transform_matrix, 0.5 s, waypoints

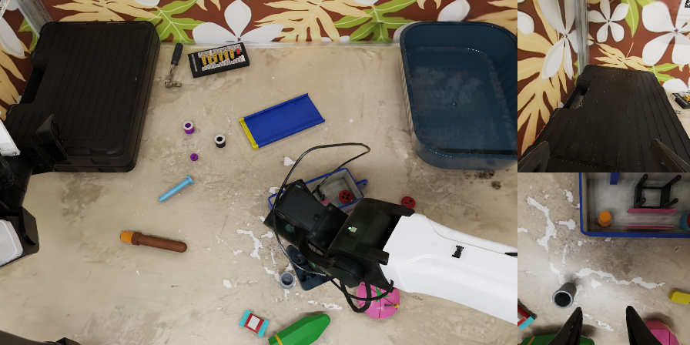R 201 -40 74, 23 8 -97, 42 -91 2, 41. L 403 467 150, 97 17 -17, 18 -98 5, 93. Camera 18 24 703, 47 5 -88, 3 -100 -4
right matrix: 0.877 0.422 0.230 0.201 0.415 -0.906 0.083 -0.040 0.244 0.022 -0.970 0.074; gripper: 0.041
left matrix: 0.159 0.181 0.971 0.403 0.076 -0.982 0.170 0.467 0.984 0.047 -0.170 0.150; gripper: 0.093

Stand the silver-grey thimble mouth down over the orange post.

right matrix: 0.828 0.342 0.444 0.168 0.303 -0.940 0.158 -0.009 0.471 0.003 -0.882 0.075; gripper: 0.042
left matrix: 0.158 0.183 0.970 0.403 0.077 -0.982 0.172 0.467 0.984 0.048 -0.170 0.149
